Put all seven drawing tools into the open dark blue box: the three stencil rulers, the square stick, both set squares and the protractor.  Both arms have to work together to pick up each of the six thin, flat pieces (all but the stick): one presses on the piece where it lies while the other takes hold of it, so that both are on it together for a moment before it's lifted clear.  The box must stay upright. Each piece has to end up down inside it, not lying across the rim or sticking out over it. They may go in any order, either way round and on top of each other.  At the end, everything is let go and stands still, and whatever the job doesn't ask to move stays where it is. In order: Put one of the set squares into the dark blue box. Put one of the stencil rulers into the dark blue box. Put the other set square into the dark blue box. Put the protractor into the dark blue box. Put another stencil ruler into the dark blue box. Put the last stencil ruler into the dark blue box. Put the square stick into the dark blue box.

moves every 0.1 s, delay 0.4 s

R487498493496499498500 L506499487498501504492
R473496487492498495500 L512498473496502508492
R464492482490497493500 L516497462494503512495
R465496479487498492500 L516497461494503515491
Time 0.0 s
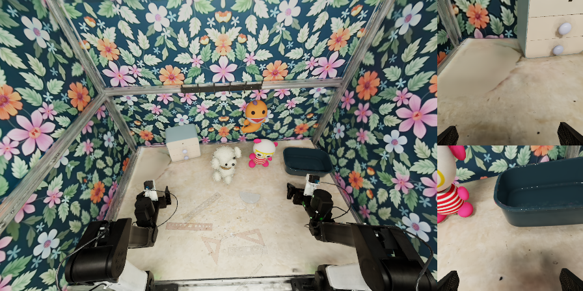C546 R589686362499538593599516495093 L423687358484529594599503516092

R471504478484500491500 L513503461492502516491
R472508477482501491500 L511512459489501517500
R486507483487503493500 L504514470490499513500
R487507483487503493500 L503514470490499513493
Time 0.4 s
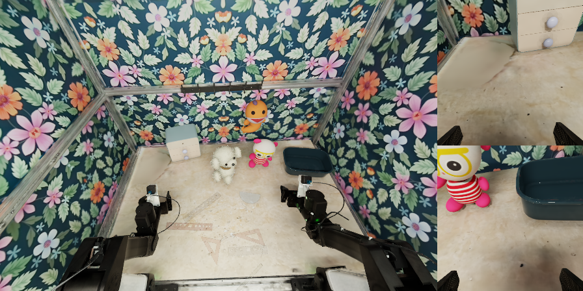C546 R578684357494543590599512501093 L428685350486530594599509512083

R483507482486503492500 L504514468490499514493
R477504482487501492500 L508511465491500514500
R473503481487500492495 L506510462490500515492
R476507479485500491495 L504515459487499517492
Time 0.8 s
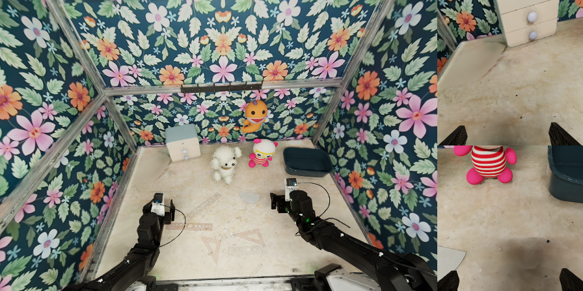C546 R567687350493557582600504506093 L434683340487532594598521506075

R475507478485500491500 L502517457486498518495
R474504478485500491500 L500518457485497520492
R473502478485499491500 L496517457485496522492
R477501480487500492500 L493509461489495520500
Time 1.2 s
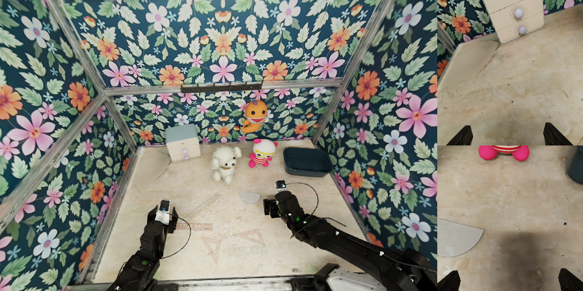C546 R557689344494567574599497511090 L441682331489533594595530500065

R476501479487499492500 L491502462493494518491
R476501477487498492500 L490498463495493518491
R471501476486497492500 L492495462497494518495
R482499483490499494500 L486491475501492512500
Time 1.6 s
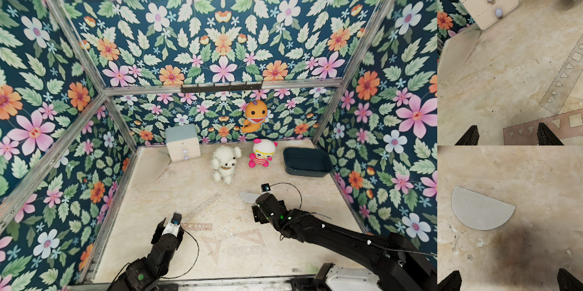C546 R545691337495578562598491518088 L449686318492544589589544486055

R481500482489498495500 L486488477503492509491
R478501479487497495500 L490486476503493507491
R468501476485495495500 L501485469502499510495
R475501480488496496500 L496487478502497508500
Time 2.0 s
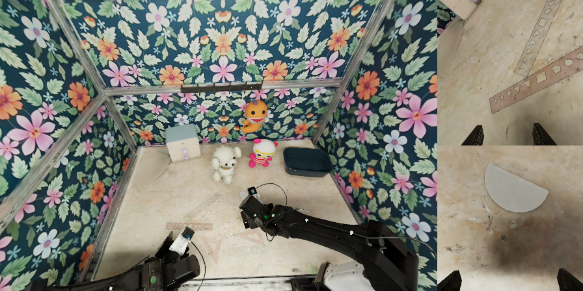C546 R534692330498585552596487525088 L455689305489554583577558473047

R478501479487496496500 L494488477500496508491
R477501477486495495500 L496489474498497509491
R468501475484493495500 L504490467497501514495
R476501478488494496500 L499490477498499512500
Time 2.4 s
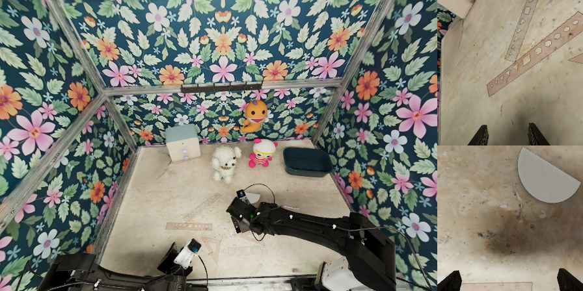C546 R525692325499591542594487532088 L458689296485554583571565471038

R479501477487495496495 L497489479498499513491
R478501476486495496495 L498489477498501515491
R468501474484493496500 L504489471497505518495
R477501478487494496500 L501489480499503515500
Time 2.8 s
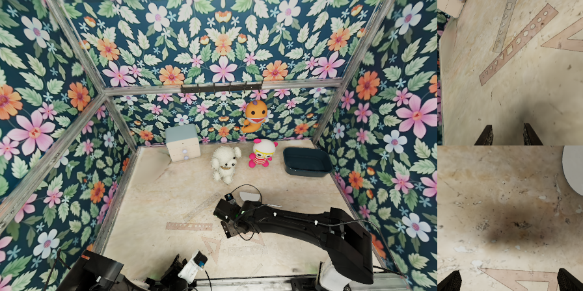C546 R515693319499595531591488539088 L463689286484557581566567466030

R479502477487494496500 L500489483499503516491
R478503475486493496500 L501489483499505518491
R469503474485491497500 L507489478498507520495
R477503477487492497500 L503489484499506517500
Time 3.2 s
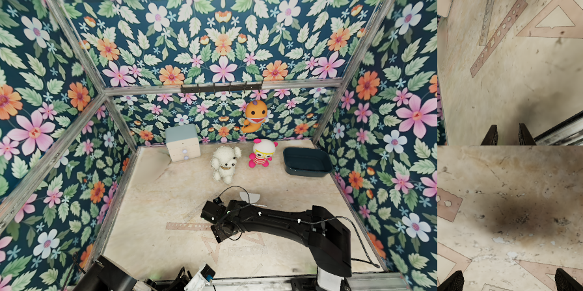C546 R505694314498598520588492546084 L468689277483561577561568459022

R487502480489494497500 L507492487498507518494
R495501484491495496500 L513495488497509519494
R495501487493496497500 L518497487496510518500
R497501490495496497500 L518499506497509515496
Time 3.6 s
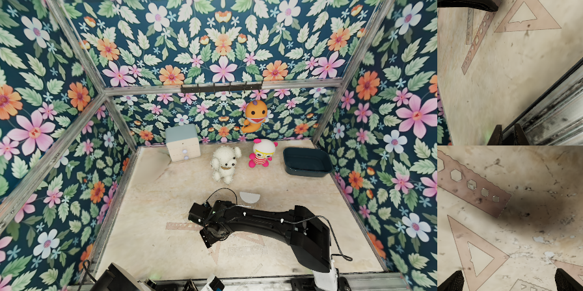C546 R494695308497600509585498552084 L474690269482565574553570452013

R501501491496497497500 L516501525498508513500
R503500494497497496500 L512500532500506511500
R503499495498498497500 L513499537503507509500
R504499495498498497500 L512500541504508507500
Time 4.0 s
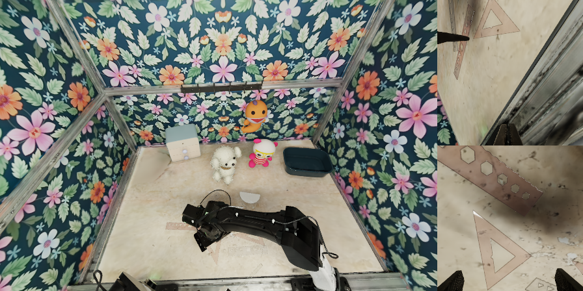C546 R490696305497600502583501555084 L481691263481569570542570442002

R504499495498498497500 L511500544505507506500
R503499496498498497500 L507498538506506506500
R502500497 L507497531505507505500
R502501498 L506497528505506505500
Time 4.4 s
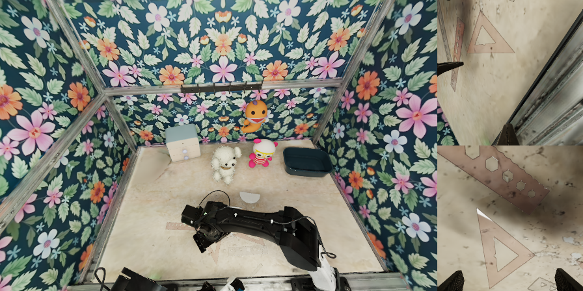C546 R490696304497600501583502556084 L486694271479572566538569438000

R502501499 L503498527505505506500
L501498525505504506500
L500498521505504507500
L498498518505504507500
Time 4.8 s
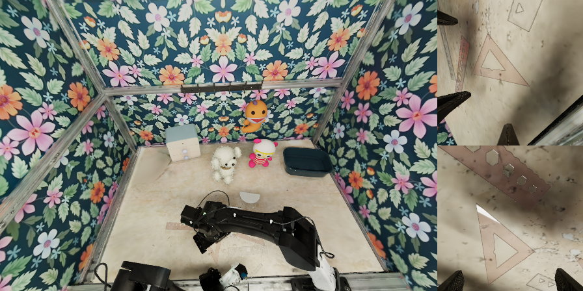C546 R491696303500600500582500557084 L489696281479571567536569437000

L497498517505503507500
L496498516505503507500
L495498515505503507500
L495498515505502507500
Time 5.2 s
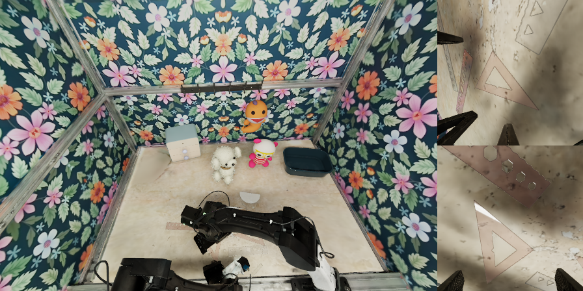C546 R491696303501600499582500558084 L492697286480571567535569437000

L494498513505502507500
L493497511505502507500
L492496508505502506500
L491495507505502506500
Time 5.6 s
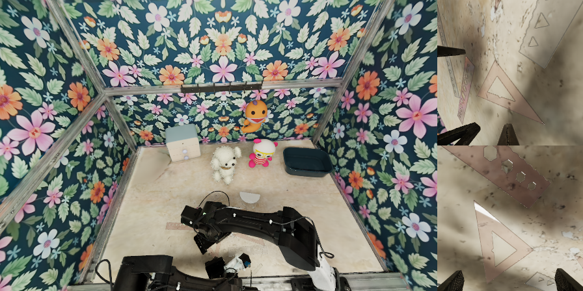C546 R491696303501600499582500558084 L493698289480571568534569437000

L491495507505501506500
L491495507504501506500
L492495506504501506500
L492497505503500505500
